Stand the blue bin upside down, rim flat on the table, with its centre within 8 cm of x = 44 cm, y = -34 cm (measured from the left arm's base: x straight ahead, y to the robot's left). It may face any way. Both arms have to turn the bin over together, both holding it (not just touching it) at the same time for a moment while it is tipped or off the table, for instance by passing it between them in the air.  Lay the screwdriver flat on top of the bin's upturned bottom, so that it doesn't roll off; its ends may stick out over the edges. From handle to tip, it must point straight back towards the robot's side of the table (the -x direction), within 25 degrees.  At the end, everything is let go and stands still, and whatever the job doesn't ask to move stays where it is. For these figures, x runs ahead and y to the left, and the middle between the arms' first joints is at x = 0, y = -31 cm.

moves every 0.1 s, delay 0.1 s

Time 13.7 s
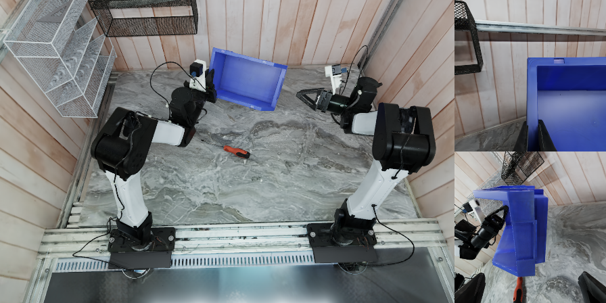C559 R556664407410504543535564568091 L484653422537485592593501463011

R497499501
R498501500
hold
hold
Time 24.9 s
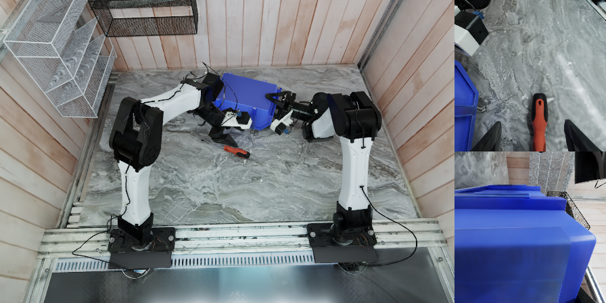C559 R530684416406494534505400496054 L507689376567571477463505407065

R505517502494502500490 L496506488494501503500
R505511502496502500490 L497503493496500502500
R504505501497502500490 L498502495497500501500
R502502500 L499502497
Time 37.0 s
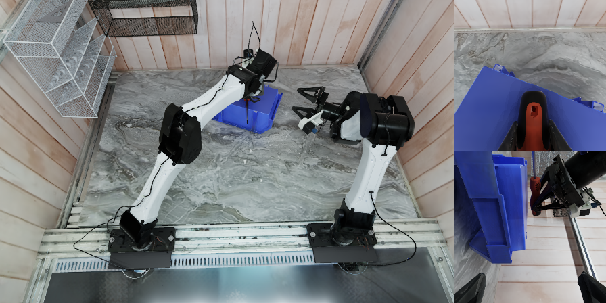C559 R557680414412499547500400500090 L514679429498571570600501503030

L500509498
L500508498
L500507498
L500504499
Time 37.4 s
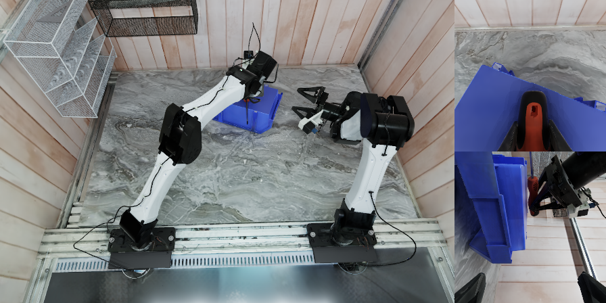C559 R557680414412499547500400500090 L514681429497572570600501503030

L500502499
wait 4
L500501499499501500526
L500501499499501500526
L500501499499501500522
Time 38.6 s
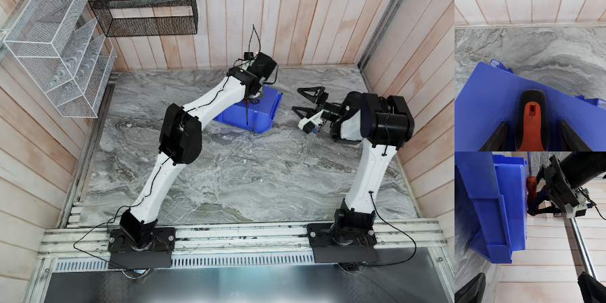C559 R557680414412499547500400500090 L514682428497573569600502502055

L497458474
L492442466
L486430461
L481429462503498499500
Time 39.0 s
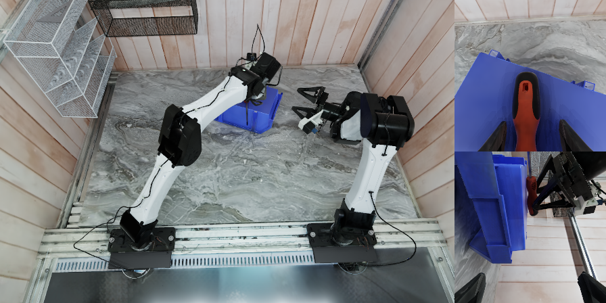C559 R557680414412499547500400500090 L515677422498574567600502500055

L477437464503497500500
L477455472502497501500
L479469478500497503500
L483480487500497503500
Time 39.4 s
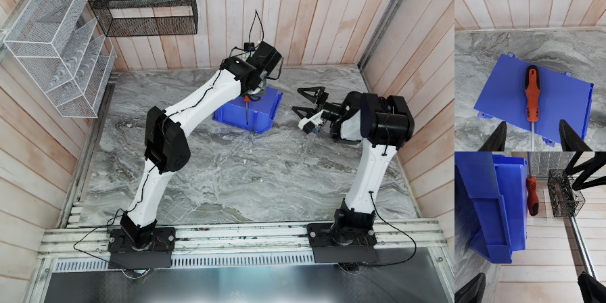C559 R557680414412499547500400500090 L513661413501573569600499500055

L486484491501497503500
L488482494502498501500
L490482495503498501500
L490481495503498501500
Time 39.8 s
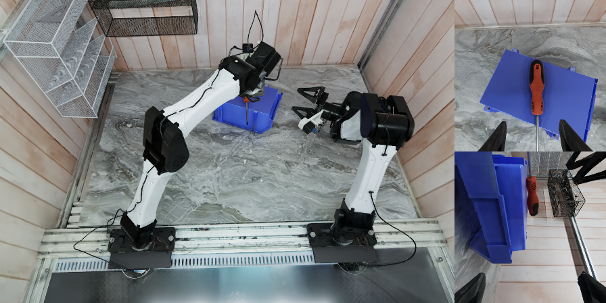C559 R557680414412499547500400500090 L511661411499574567600501500055

L490480496503498501500
L491480496503498500500
L494485497
L497491499
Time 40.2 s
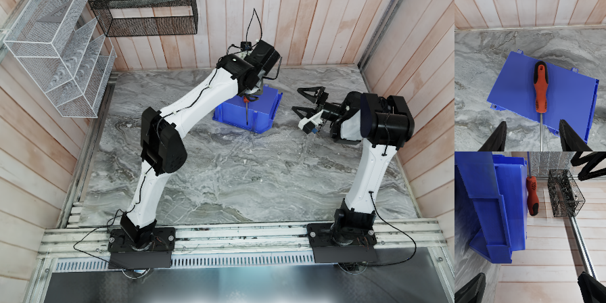C559 R557680414412499547500400500090 L509657410497572569600502502055

hold
L501502501
L502502501
L502502501
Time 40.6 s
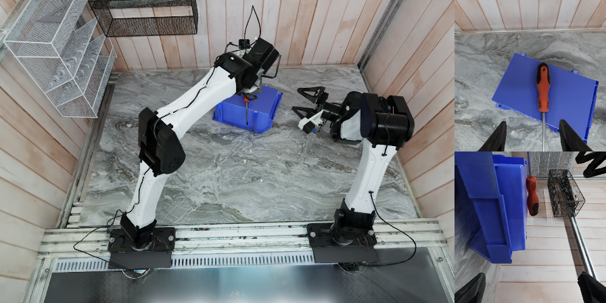C559 R557680414412499547500400500090 L508656410497572569600502502055

L502502501
L502502502
L502502502
L502502501
L502504501
L502504501
L501504501
L502504501
L501504501
L501503501
L501503501
L501503501
L501503501
L501503501
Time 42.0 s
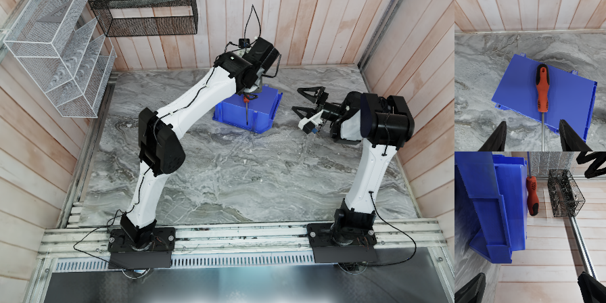C559 R557680414412499547500400500090 L509655410497572569600502502055

L501502501
hold
hold
hold
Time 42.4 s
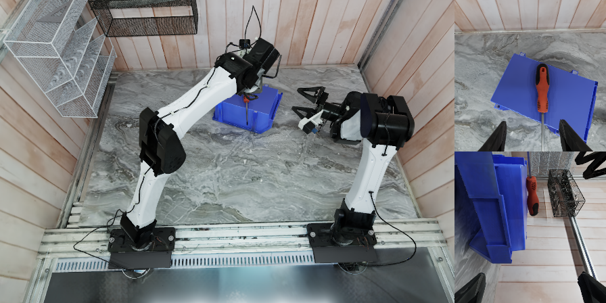C559 R557680414412499547500400500090 L509656410497572569600502502055

hold
hold
hold
hold
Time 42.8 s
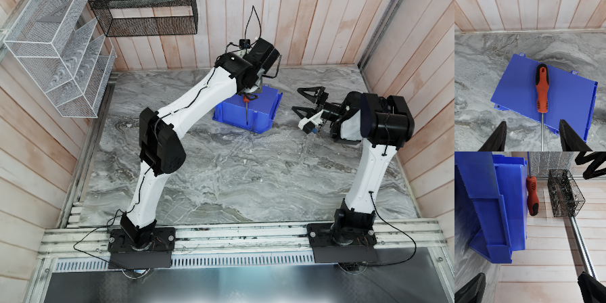C559 R557680414412499547500400500090 L509656410497572569600502502055

done
